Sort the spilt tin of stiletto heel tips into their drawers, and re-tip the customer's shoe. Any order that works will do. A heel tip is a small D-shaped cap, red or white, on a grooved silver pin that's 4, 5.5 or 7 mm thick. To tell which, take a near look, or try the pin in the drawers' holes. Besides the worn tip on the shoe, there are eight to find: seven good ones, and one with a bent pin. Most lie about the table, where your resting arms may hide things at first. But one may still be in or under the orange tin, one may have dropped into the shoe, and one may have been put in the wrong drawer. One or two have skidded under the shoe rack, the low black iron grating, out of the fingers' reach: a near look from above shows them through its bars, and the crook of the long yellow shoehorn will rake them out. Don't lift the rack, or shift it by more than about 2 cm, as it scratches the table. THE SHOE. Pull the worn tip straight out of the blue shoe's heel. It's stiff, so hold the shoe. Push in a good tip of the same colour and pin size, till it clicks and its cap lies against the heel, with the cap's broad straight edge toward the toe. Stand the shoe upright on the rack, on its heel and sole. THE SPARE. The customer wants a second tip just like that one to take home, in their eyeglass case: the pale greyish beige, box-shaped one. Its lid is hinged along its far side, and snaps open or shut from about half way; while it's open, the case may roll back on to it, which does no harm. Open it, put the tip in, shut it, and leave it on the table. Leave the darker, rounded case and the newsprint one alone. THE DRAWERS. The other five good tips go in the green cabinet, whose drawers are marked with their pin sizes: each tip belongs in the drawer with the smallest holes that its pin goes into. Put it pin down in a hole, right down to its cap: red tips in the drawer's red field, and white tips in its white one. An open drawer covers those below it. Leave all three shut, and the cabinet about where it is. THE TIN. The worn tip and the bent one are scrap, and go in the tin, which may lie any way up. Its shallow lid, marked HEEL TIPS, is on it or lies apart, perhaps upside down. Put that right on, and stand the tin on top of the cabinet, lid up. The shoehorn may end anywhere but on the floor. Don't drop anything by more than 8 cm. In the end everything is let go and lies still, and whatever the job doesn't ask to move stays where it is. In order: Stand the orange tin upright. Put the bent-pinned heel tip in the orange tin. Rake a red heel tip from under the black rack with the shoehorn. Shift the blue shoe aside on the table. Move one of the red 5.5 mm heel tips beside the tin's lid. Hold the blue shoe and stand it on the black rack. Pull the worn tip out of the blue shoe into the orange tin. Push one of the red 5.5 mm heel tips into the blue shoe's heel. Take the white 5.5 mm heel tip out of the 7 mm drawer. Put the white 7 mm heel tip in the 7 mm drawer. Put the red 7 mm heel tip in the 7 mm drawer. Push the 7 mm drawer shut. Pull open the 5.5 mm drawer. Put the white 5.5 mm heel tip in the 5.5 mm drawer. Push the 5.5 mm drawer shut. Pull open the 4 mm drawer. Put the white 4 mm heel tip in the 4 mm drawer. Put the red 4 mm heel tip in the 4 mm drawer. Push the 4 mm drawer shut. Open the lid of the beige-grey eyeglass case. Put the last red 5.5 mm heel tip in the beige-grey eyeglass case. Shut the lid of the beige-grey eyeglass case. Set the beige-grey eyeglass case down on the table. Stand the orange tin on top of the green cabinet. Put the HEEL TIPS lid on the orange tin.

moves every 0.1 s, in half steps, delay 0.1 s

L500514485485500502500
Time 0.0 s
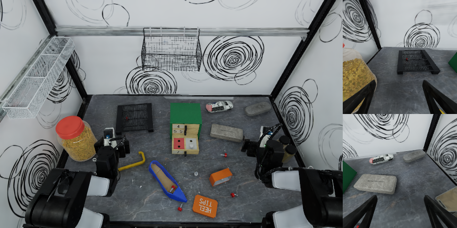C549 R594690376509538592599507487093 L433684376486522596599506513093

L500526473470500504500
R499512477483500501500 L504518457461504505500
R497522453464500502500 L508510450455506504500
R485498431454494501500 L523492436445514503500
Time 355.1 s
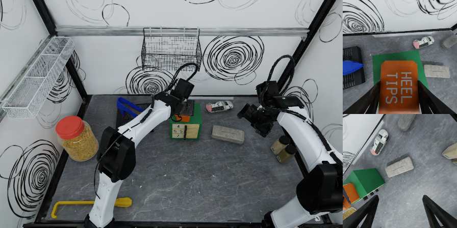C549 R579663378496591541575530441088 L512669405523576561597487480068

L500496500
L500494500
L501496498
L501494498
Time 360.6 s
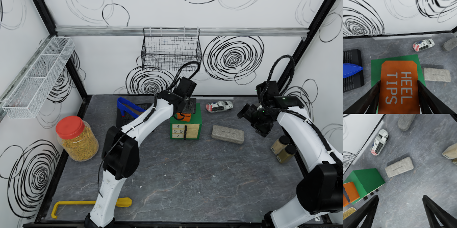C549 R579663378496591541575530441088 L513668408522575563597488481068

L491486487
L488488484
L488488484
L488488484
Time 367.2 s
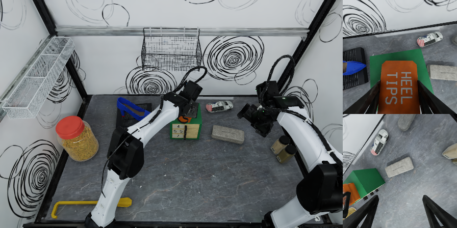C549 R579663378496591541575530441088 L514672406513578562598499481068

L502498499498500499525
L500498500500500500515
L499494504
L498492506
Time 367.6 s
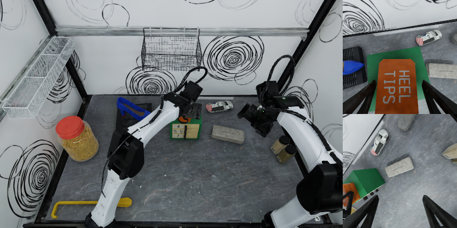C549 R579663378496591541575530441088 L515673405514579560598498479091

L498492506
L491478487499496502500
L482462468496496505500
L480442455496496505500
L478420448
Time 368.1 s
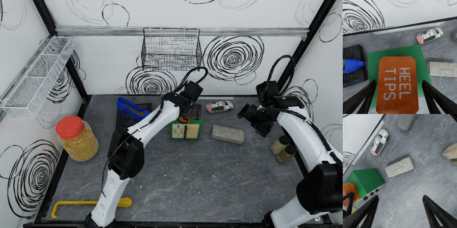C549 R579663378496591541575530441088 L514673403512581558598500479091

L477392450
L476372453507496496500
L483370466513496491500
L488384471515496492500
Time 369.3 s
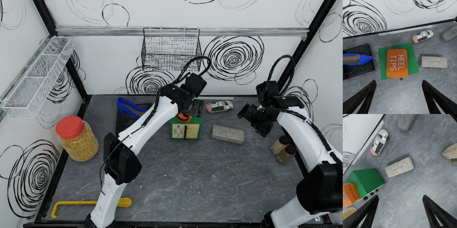C549 R579663378496591541575530441088 L513655393513580559598500479091

L496480499
hold
L503512503
L503518503
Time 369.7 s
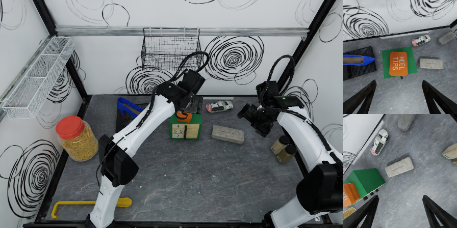C549 R579663378496591541575530441088 L512649393514577562598498480091

L503518503
L503516503
L503510503
L503508503
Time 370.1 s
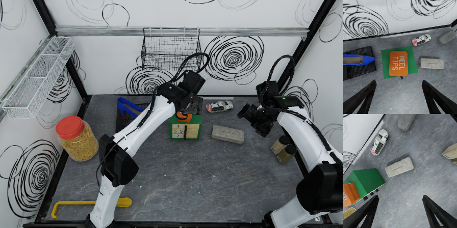C549 R579663378496591541575530441088 L512651393514577562598498480091

L502508501
L502508501
L502508501
L502508501
L502508501
L502508501
L502508501
L500506500
hold
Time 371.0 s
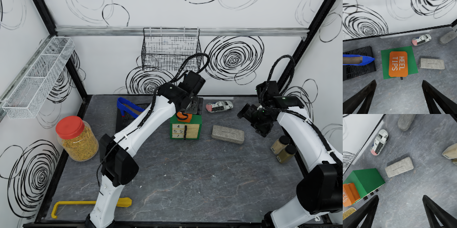C549 R579663378496591541575530441088 L512651393514578562598499480091

hold
hold
hold
hold
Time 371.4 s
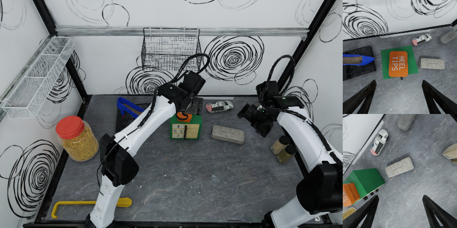C549 R579663378496591541575530441088 L512652393514578561598499480091

done
